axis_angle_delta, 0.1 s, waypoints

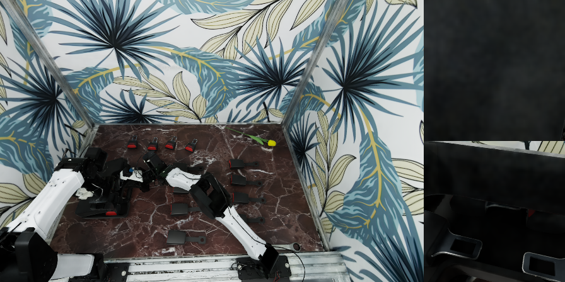R 326 260 55, -21 91 -37, 97 24 3, 0. L 239 271 133, 0 -13 -99, 100 -1 0, 80. Camera -74 -72 894, 61 -6 -79, -4 -100 4

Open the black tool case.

right position: -0.1 -0.3 -1.5; rotation: -0.87 0.31 -0.39 3.8
left position: -1.2 3.7 4.1; rotation: 0.91 0.37 -0.16 6.8; gripper: 7.7
